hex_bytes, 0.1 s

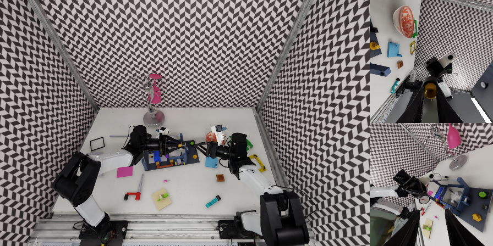R 63 678 417, -90 18 40, 39 74 55, 49. L -36 682 425, 99 10 6, 8 -97 22, 21. Camera 880, -1 77 63, 100 1 0

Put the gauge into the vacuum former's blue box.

7C77AF81E85E7DE7EC7707D27FB7C37E67EA7D7E6A
